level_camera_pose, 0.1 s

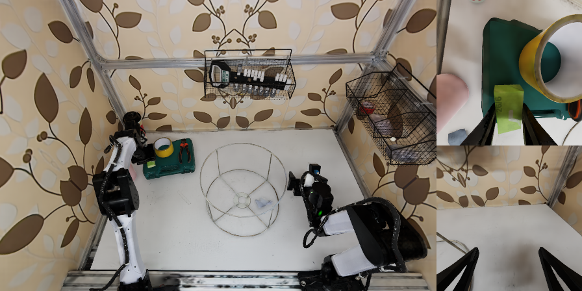R 313 763 496, 4 23 97, 100 4 -5, 93. L -349 793 616, 6 95 32, 96 -14 24, 35. Camera 879, -3 75 66, 100 4 0
R578691374504523597600504495093 L413698404506595532596486524035

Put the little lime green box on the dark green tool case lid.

L411699404504595532596487526031
